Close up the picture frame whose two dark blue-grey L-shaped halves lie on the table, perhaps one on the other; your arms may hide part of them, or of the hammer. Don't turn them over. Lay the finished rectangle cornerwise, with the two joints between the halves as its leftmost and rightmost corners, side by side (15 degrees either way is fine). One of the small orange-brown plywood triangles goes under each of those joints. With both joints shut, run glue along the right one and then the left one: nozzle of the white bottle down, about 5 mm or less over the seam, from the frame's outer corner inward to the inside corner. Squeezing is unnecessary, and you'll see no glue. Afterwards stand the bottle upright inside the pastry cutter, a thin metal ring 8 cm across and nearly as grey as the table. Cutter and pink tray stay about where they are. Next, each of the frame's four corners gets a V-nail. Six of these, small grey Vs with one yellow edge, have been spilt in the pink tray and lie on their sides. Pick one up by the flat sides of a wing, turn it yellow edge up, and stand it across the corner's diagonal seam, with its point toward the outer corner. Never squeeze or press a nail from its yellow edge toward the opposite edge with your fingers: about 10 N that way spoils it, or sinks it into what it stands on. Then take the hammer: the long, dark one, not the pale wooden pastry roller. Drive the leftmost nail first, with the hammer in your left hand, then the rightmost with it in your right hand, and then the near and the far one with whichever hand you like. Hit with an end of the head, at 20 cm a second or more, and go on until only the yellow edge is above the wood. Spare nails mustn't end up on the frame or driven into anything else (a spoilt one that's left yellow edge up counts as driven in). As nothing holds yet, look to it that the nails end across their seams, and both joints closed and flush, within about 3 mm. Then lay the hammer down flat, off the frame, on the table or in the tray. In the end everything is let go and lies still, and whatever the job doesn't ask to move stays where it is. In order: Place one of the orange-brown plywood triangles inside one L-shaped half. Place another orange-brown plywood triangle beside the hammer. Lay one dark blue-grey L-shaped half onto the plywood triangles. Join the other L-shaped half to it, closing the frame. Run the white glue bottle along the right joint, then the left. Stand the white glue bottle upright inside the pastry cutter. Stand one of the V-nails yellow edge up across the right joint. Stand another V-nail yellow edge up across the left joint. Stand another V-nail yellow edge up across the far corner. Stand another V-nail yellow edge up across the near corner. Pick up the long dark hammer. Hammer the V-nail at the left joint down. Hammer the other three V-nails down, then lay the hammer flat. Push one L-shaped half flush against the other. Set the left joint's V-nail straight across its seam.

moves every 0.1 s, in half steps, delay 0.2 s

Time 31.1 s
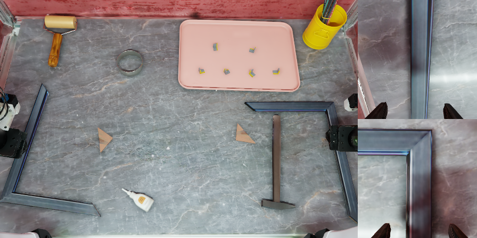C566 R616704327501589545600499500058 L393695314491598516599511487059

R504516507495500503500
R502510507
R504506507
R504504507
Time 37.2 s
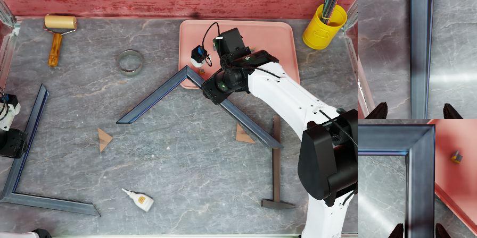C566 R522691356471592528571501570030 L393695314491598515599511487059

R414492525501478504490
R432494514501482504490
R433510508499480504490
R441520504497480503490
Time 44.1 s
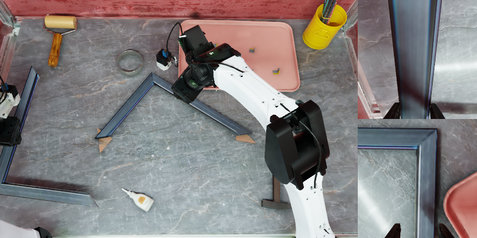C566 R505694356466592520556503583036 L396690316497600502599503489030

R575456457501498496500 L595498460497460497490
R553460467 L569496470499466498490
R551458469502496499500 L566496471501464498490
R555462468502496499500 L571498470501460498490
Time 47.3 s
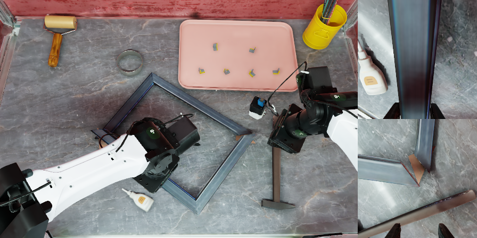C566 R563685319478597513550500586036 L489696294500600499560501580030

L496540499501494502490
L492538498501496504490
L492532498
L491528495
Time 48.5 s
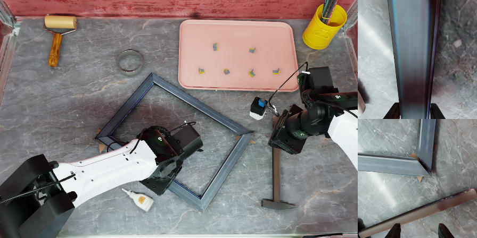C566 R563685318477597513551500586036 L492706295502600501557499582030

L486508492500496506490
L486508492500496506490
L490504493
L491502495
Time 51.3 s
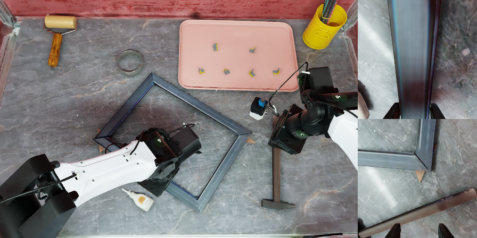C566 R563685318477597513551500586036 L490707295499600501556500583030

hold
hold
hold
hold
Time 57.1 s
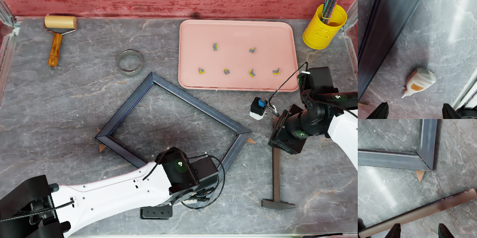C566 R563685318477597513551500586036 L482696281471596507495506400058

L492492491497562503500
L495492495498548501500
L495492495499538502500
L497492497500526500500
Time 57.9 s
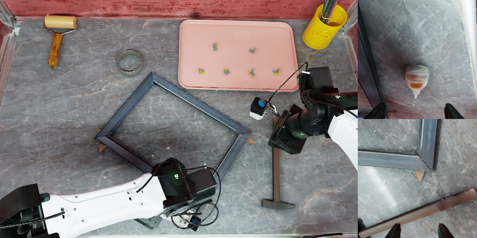C566 R563685318477597513551500586036 L482696280473595514453499412061

L495492496
L497494497
L499496498
hold
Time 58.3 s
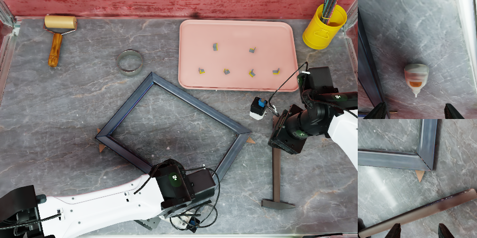C566 R563685318477597513551500586036 L481695279474595515451500413061

hold
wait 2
L496518501505500491500
L493534502509502482500
L495544505507502483500
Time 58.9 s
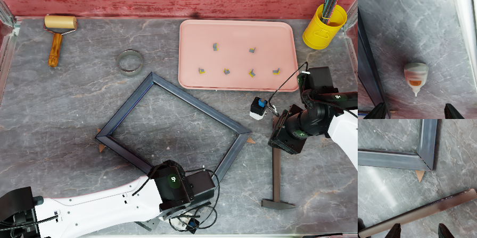C566 R563685318477597513551500586036 L481695279474595516451501413061

L509540511506500487500
L522536517503500490500
L517530513
L508532509499500502500
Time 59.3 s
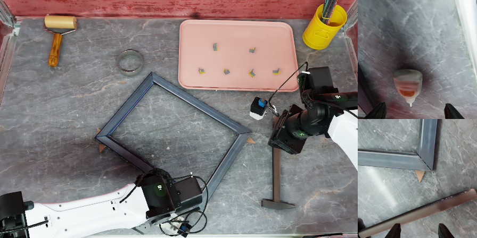C566 R563685318477597513551500586036 L478700278480596518450506414061

L502532507498498508500
L500532506497498510500
L498530506495496511500
L500526508495496509500
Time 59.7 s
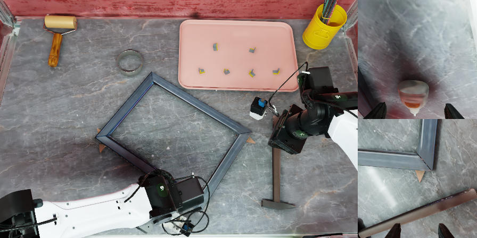C566 R563685318477597513551500586036 L479704279480596519449506414061

L502524509496496507500
L506516508
L510510509
L510506509
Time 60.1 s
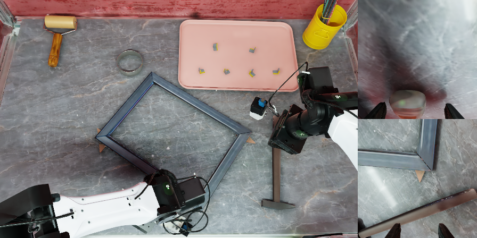C566 R563685318477597513551500586036 L478707279475595517450502414061

L510506509
L509506507
L509506507
L507506506
L503504503
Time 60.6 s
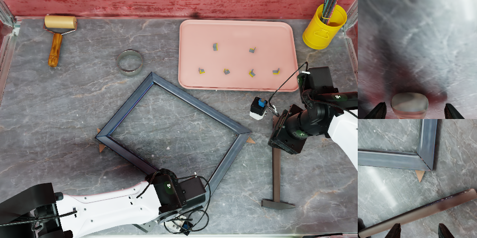C566 R563685318477597513551500586036 L479708279475595517450502413061

hold
hold
hold
L501500498500500500468
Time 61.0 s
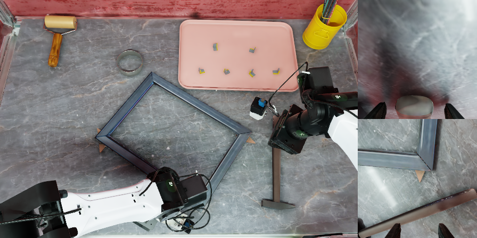C566 R563685318477597513551500586036 L479708280475595516451502413061

L501500498500500500468
L501500498499500502483
hold
hold
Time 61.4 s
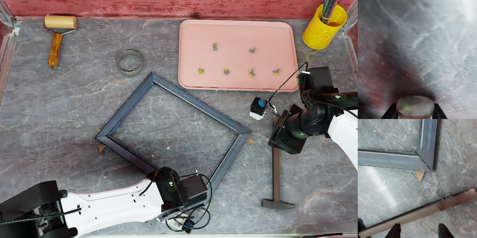C566 R563685318477597513551500586036 L479708280475595516451502413034

hold
L496500499500500500506
hold
R528500510505506505500 L498478499
R556500522507512510500 L498454499
R579502531511516513500 L498434499
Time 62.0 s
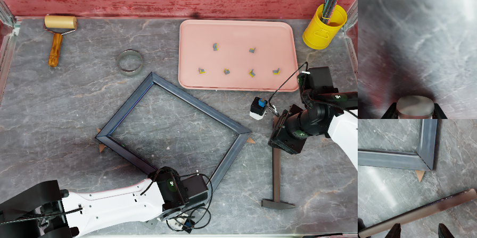C566 R563685318477597513551501586036 L479708280474595516451502413034

R555504524509510513500 L498438499
R549504526511506513500 L502442499504496495500
R552500529514506516500 L506450500504492493500
R567500536515510519500 L516450502505488489500
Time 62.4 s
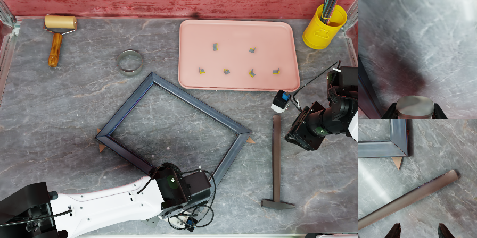C566 R575685322475595519560500580036 L481702281475595516451502413034

R554496530515508515500 L514456502505488489500
R549496533515506515500 L522462502508484486500
R553494534516508515500 L530468504511480482500
R566496538518512518500 L540468505513476477500
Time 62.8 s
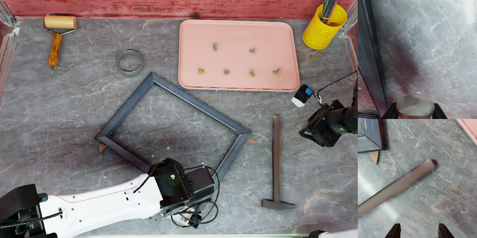C566 R586686326470592525567501575036 L483697282477596517454505411034

R554496530515510515500 L536472506512480480500
R522494519512502510500 L547470509514474473500
R497492510509496507500 L563466514518470468500
R492494506505494504500 L578462518522464460500
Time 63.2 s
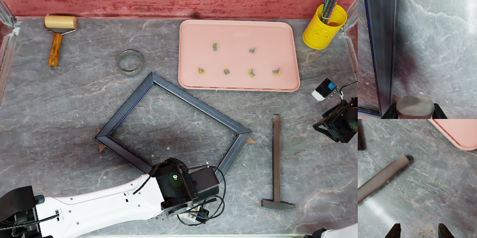C566 R596686330467588533573501569036 L487694282481596519463511408034

R493496504505496504500 L586460520525460457500
R493496504503496503500 L585462524525458457500
R495496503 L582464526527458458500
R496498501 L583466530526456460500
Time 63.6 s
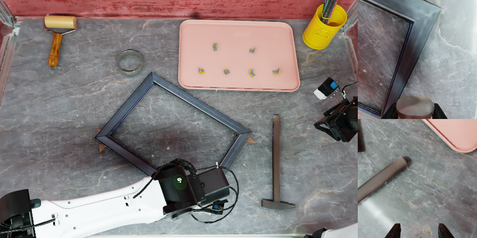C566 R596686331466587534572501569036 L497690283493597525480523405034

L583468530526456460500
L584468534527456458500
L581466538527456456500
L579464543527454456500
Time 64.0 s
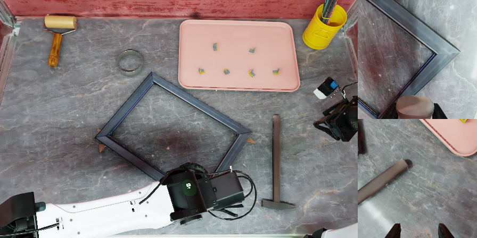C566 R596686331465587535571501570036 L507686286503594534502534406034

L580464546528454454500
L580464548530454454500
L577464549530456454500
L574462552530456454500
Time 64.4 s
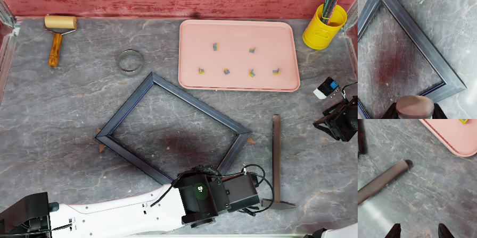C566 R596686331464587535571501570036 L517684290510589545526541413034

L573462556530456452500
L570462560530456452500
L568462561531456451500
L567462563531456451500
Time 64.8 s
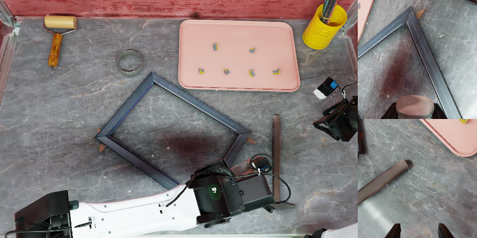C566 R596686331464587535571501570036 L527682296514581556548544424034

L565460564531454451500
L564460568531454451500
L556460572531454451500
L551462575533454451500
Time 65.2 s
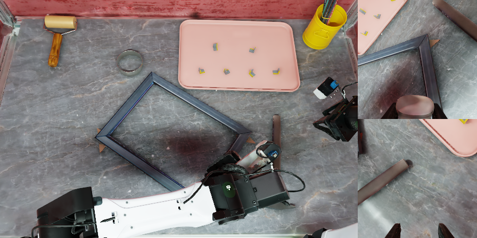C566 R596686331464587535571501570036 L535681304516572567568541440034

L549464576533454451500
L546462580533452451500
L541462580531452451500
L540462580533452451500
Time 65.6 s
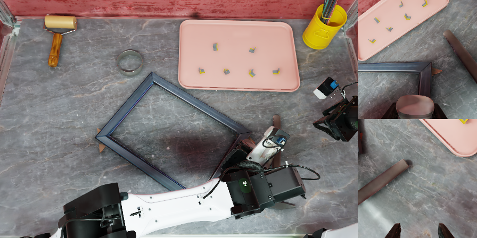C566 R596686331464587535571501570036 L544680312515561578584533458034

L536462577532454453500
L535466574532454453500
L532468571532454455500
L519490557525460463500
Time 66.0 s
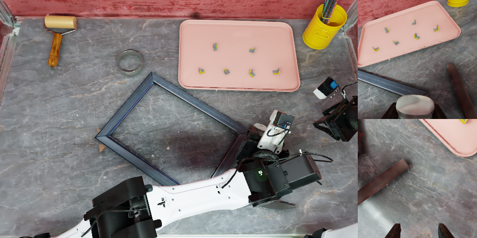C566 R596686331464587535571501570036 L552678322509550586596519479034

L504510543520468473500
L492516527515476485500
L491516518513484489500
L494510515511488491500
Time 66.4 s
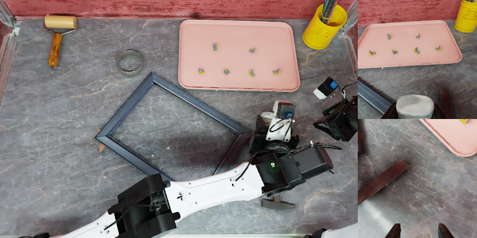C566 R596686331464587535571501570036 L557680330503542591600505495034

L494506513511490491500
L494508513511490491500
L492508512510490493500
L492512512510492495500
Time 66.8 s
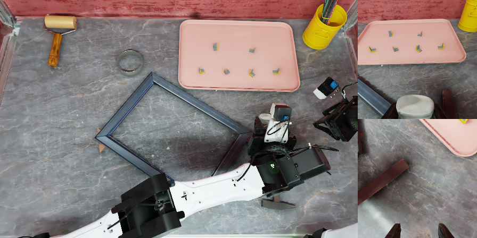C566 R596686331464587535571501570036 L557683330501541591600504497034

L492514512508492494500
L493518510507492496500
L493516510507492496500
L493514510507492496500
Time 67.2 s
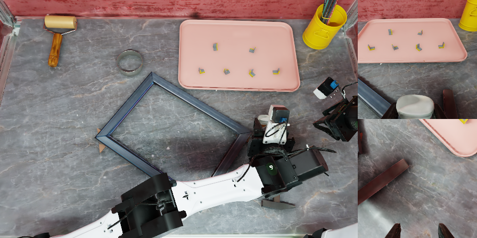C566 R596686331464587535571501570036 L557685330501540592600503497034

L493510510507492496500
L493504510509492496500
L493502510509492496500
L493502510509492496500
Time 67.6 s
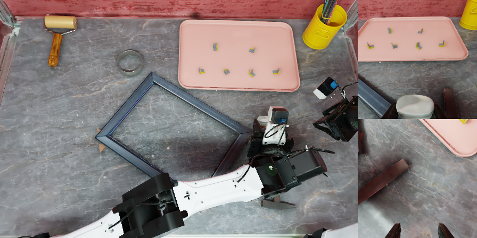C566 R596686331464587535571501570036 L557687330501540592600503498034

L491502510507492496500
L491504510507494498500
L494502507505496497500
L496498505
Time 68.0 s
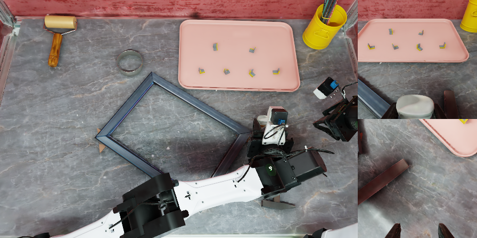C566 R596686331464587535571501570036 L557687331500538592600502499034

L501494502
L502494501
hold
hold
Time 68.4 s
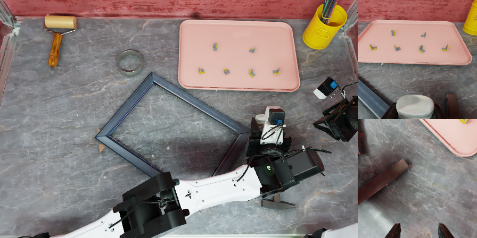C566 R596686331464587535571501570036 L556687332499536593600500501034

hold
L492498498500498508500
L487496496501498513500
L479496494500496521500
L477496493502496523500
L475496493501498527500
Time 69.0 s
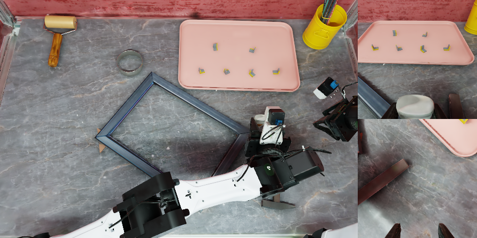C566 R596686331464587535571501570036 L555688332497536593600503502034

L476496491500498529500
L476498491500500529500
L474498490498500529500
L478498490499500525500
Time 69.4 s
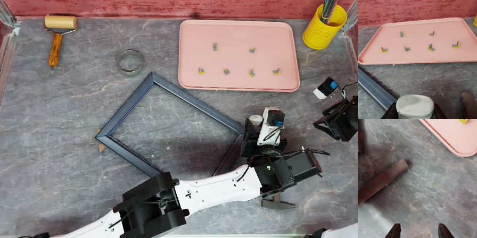C566 R596686331464587535571501570036 L551688332492535593599514504034

L482496491498500522500
L486486492498500516500
L490474493499500512500
R470492496502514515500 L496442493498502508500
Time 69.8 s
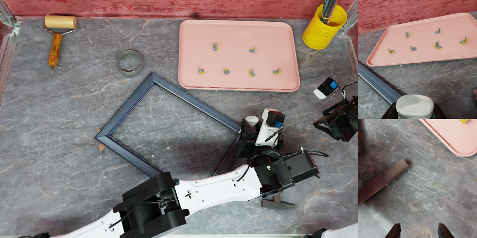C566 R596686331464587535571501570036 L549688331488534593597523505034

R441484494504526530500 L500410494
R416478488506536543500 L468394495501496498500
R401464490509540550500 L436392492502490494500
R401456497511544555500 L387400488501484490500
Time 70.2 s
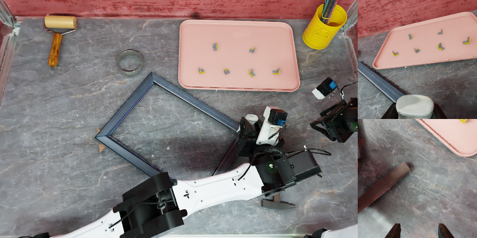C566 R592686330462585537576506565036 L548684331486535593596526504034

R404454502513546558500 L359398493504476480500
R404456502512548560504 L340402498505472474500
R405454504512548560500 L342406501508470471500
R408450509512548560500 L341424494508470471500
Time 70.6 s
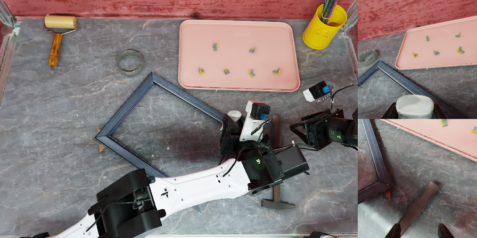C566 R577684327453574547584522549036 L531674329480536591596526511034

R411448512515550558500 L345438491508470473500
R417446514515550558500 L345454489507472475500
R423446513515554558500 L345464491507474477500
R430444518515558558500 L343478490505482481500
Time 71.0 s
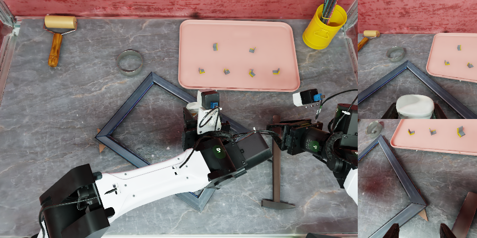C566 R561681324447560559584543532039 L506665330470537588595514526034

R432442520515560558500 L348488492507488483500
R438438522515562558505 L357502492507494483500
R441436523516566559505 L370512498506498485500
R448434521518568561500 L377522502504500485500
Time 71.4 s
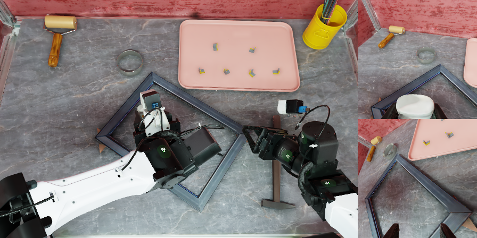C566 R545679321446548569577562516040 L477665328461536584592510539034

R453436520518570561500 L380528505506502485500
R467442522516568559500 L402522507506506487500
R479444521516564554500 L423516509506508487500
R495440524517556549500 L456502515508512488500
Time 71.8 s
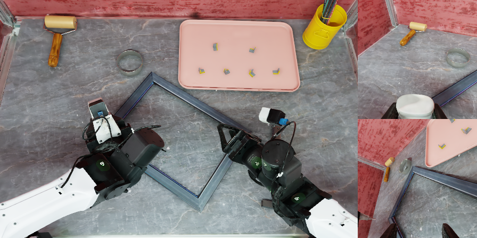C566 R529675320453536581564577502044 L451672326455537582589507545034

R498434522519546543500 L471498513508512488500
R507438521517534534500 L497492512507514490500
R512448516516524525500 L511488512505514491500
R516460511513518518500 L520486510504512493500
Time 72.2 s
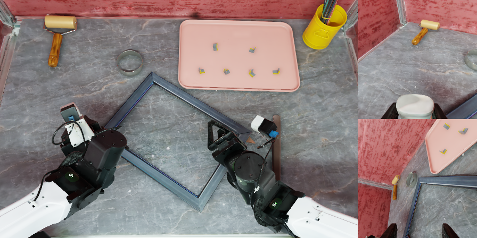C566 R524673321466528590551586492044 L438676326455537581588505547034

R510466507511512513500 L517488507504510493500
R507472506509510511500 L513490506502508492500
R507474504508508509500 L512490503502508494500
R503476503508506509500 L510492503502506494500
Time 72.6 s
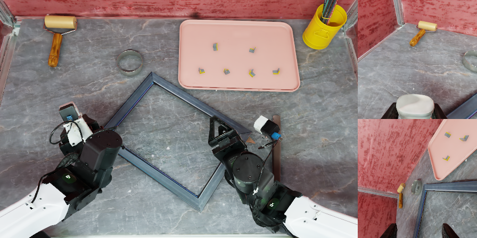C566 R525670322471524593546589492044 L439675327457536583589503545034

R501482502505502505500 L506494502
R499486502 L504498501
R500492500
R500494500
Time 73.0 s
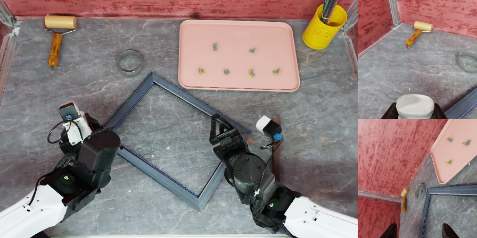C566 R525668323473520594543590493044 L440675327461537584591501542034

hold
hold
hold
hold
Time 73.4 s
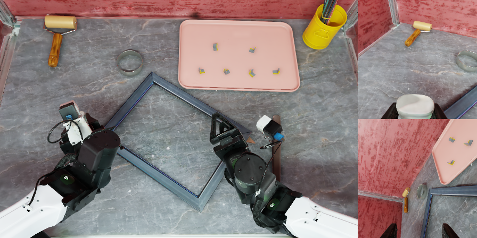C566 R525667323473519594542591494044 L440675327461537584591500542034

L500518500
L500534500
L500548500
L500550500
L499538502
L501524502
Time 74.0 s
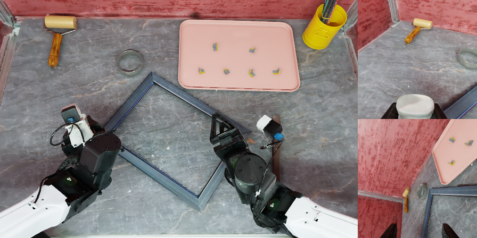C566 R525667323473519594542591494044 L440679327461537584591501542034

L501520502
L499522502
L498526499
L498528499
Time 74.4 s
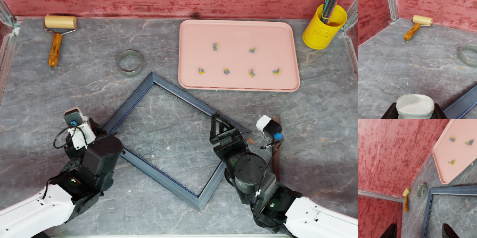C566 R525667323472519594542591494044 L440682327462537585591500541034

L498526499
L498520499
L496514499
L496512499
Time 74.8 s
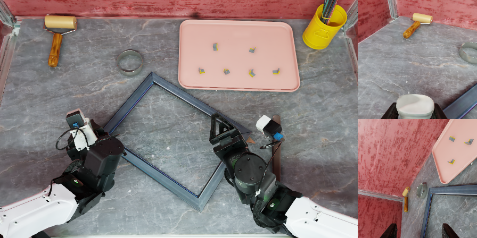C566 R525667323472520594542591493044 L441685327462537585591500541034

L497512497
L497514497
L495514496
L497512497
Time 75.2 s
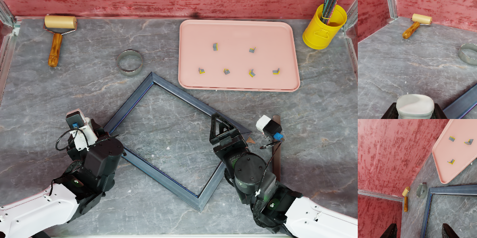C566 R525667323472520594542590493044 L441685328462536585591498541034

L497506497
hold
hold
hold
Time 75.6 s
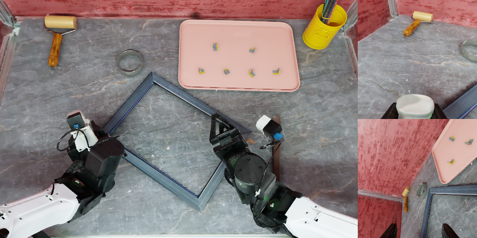C566 R525667323472520594542590493044 L440687327461537585591500541034

hold
L507498504501504498500
L515496506501508496500
L523498509502510494500
L527500508500514494500
L531500509498516491500
L535502510498518491500
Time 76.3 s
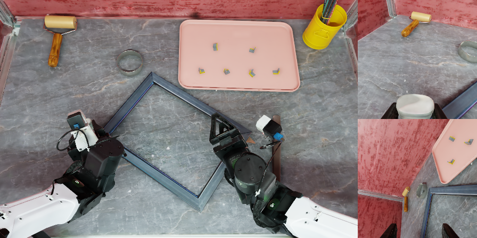C566 R525667323472520594542590493044 L441687328463537585592498540034

L537500509499518487500
L539500509500518485500
L537500510501518482500
L537500510502516480500
